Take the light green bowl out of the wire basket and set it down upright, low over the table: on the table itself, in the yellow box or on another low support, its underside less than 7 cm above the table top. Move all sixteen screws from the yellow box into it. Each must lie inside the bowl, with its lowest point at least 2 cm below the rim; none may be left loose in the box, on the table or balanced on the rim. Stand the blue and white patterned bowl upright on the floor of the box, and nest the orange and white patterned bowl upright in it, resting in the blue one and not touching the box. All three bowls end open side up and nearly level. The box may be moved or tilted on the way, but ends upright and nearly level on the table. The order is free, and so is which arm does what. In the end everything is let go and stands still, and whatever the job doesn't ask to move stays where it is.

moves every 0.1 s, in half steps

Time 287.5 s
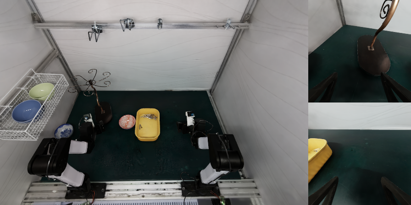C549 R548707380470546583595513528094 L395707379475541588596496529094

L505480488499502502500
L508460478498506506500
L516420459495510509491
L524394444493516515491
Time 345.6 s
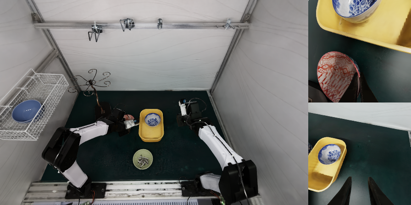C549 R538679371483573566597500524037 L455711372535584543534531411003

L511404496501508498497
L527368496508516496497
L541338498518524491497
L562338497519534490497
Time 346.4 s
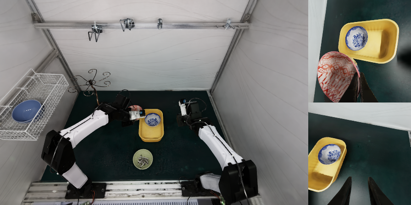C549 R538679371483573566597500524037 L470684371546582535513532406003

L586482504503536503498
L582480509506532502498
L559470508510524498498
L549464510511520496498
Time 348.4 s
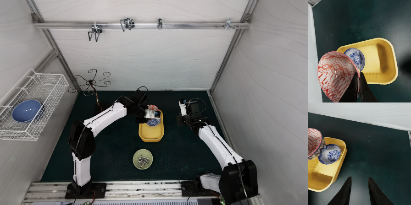C549 R538679371483573566597500524037 L492685373550584520486531406003

L506488502
L503488503
L502488504
L502488504
L502490504
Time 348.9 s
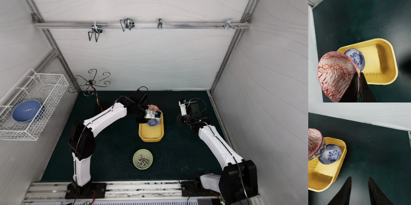C549 R538679371483573566597500524037 L492685373550584520485532406003

L502490504
L500492503
L499492502
L500494500
L500494500
L500496500
L500496500
L498496499
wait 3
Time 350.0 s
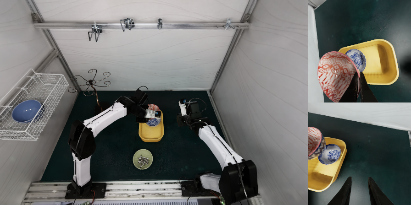C549 R538680371483573566597500524037 L492684374551584521485533407003

hold
hold
hold
hold
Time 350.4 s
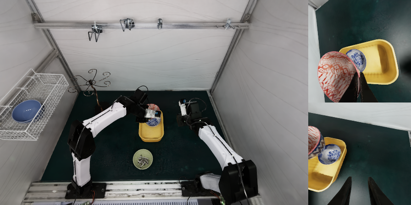C549 R538680371483573566597500524037 L492683374551583522485533407003

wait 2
L505514504499498504498
L510524506499496507498
L518548513498494514498
L521572518497492519498
L514596517496492517498
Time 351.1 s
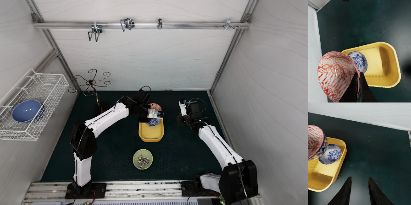C549 R538680371483573566597500524037 L496684374549584524485535408003

L501616511491492516498
L491614508493492512498
L489610507494494510498
L494598508495494509498
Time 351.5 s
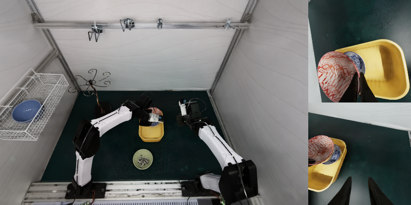C549 R538680371483573566597500524037 L496694374546586523485534407003

L495586509495496509498
L497578510495496509498
L494576508494496508498
L492580504492496509498
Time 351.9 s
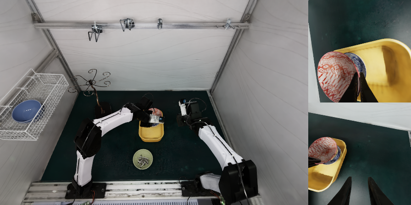C549 R538680371483573566597500524037 L497698375547585525485535408003

L490584499492496509498
L489578501491496511498
L487570500491496511498
L489560501492496509498
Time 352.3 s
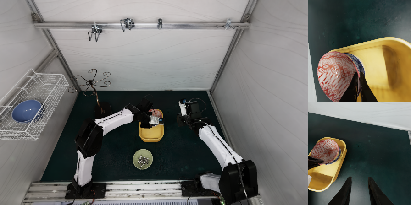C549 R538680371483573566597500524037 L497701375547585525485535408003

L487556500492496509498
L488556498492496509498
L487558497491496511498
L485554496491496511498
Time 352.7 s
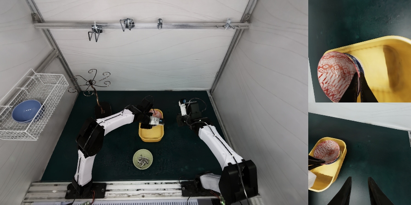C549 R538680371483573566597500524037 L497704376546586524485534407003

L487538497494496508498
L491516498496498505514
L494510498496498505510
L494504498496498505517
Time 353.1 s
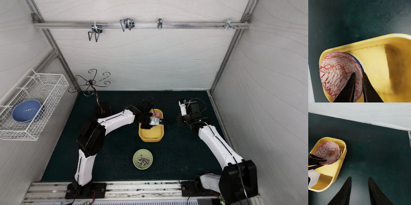C549 R538680371483573566597500524037 L497705376545586525486535407015

L494502492493498505509
L483472486492500506512
L475442477491500505507
L474414475491500505514
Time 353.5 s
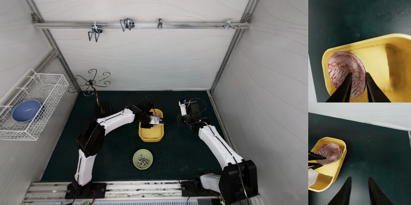C549 R538680371483573566597500524037 L496703377543587525486534407030

L478390474492502504511
L484368479494502500517
L484362479496502499512
L478402474493502502507
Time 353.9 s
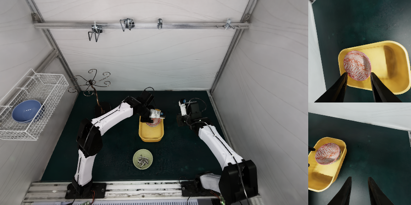C549 R538680371483573566597500524037 L497686378545585527486536408049

L475446468491502505500
L474480465488502505500
L478486471489502504500
L482482477493502502500
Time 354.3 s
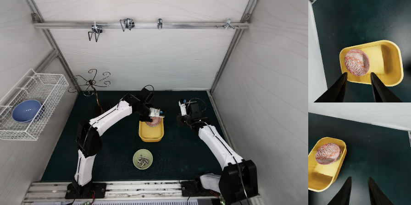C549 R538680371483573566597500524037 L496684376543587525486533407049

L486480480494502500500
L487480484
L493478489
L497482495
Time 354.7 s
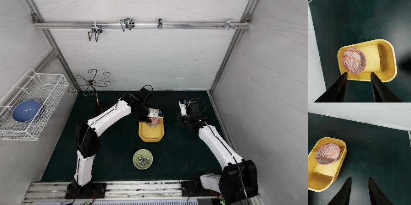C549 R538680371483573566597500524037 L494682374542588522485531406049

L500492500
hold
L502502504
L502502504
L502502504
L503502503
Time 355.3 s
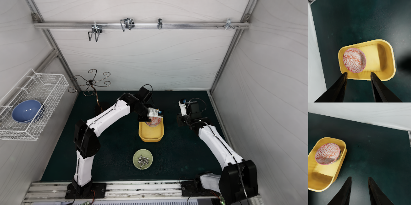C549 R538680371483573566597500524037 L494681374543587522485531406049

L503502503
L502504501
L502506501
L502506501
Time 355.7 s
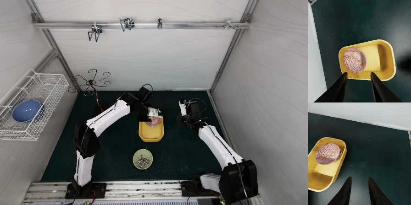C549 R538680371483573566597500524037 L494681374543587523485532406049

L502506501
L502506501
L502504501
L502504501
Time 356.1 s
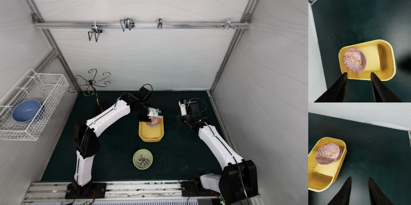C549 R538680371483573566597500524037 L494681374543587523485532406049

L502504501
L502504501
L500504500
L500504500
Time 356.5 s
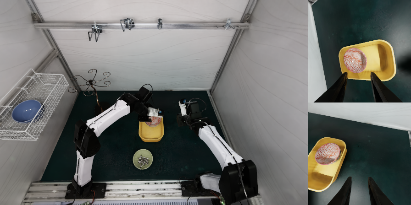C549 R538680371483573566597500524037 L494680374543587523485532406049

L500506500
L500506500
L500504500
L498506499
L498506499
L498506499
L498506499
L498506499
done
